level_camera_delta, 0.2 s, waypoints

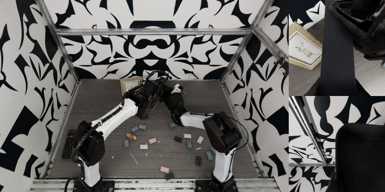R 97 677 619, -39 -4 92, -4 100 3, 2. L 32 696 524, 16 75 64, 84 23 -48, 41. Camera 900, 1 79 62, 100 -1 0

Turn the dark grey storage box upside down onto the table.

R500500500500500500498 L502498500500501499459
